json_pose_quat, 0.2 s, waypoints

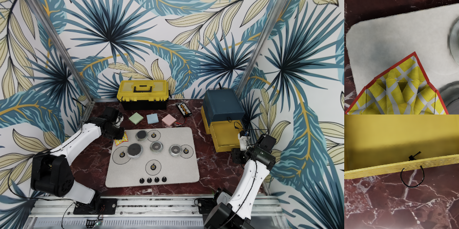R 196 -400 180, 49 -3 -87, -5 -100 1, 51. L 338 232 122, 33 -3 -94, -14 -99 -2, 18. Camera -113 -64 888, 62 -1 -78, -1 -100 1
{"right": {"position": [0.196, -0.400, 0.180], "rotation": [0.010, 0.967, -0.023, 0.255], "gripper": 0.051}, "left": {"position": [0.338, 0.232, 0.122], "rotation": [0.004, 0.983, -0.071, 0.166], "gripper": 0.018}}

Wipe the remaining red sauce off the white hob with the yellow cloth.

{"right": {"position": [0.196, -0.400, 0.181], "gripper": 0.052}, "left": {"position": [0.330, 0.226, 0.135], "rotation": [0.010, 0.983, -0.062, 0.173], "gripper": 0.011}}
